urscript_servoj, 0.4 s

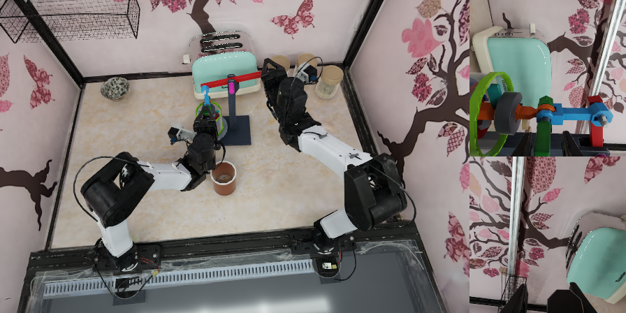R joints 23 86 55 29 13 76, 461 -173 310, 99 13 -3, 0 -25 -97, 40. L joints -47 109 50 56 -47 -94, 400 27 192, 100 -4 -2, 3 2 100, 26. Camera -133 -28 915, 45 -3 -89, -8 -100 -1
servoj([0.3942, 1.5058, 0.9524, 0.5147, 0.2342, 1.3294]) # right
rq_move(149) # right
servoj([-0.8283, 1.8961, 0.8686, 0.9776, -0.8131, -1.6421]) # left
rq_move(186) # left

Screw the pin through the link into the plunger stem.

rq_move(148) # right
servoj([-0.8254, 1.9278, 0.8959, 0.9981, -0.8196, -1.7765]) # left
rq_move(183) # left
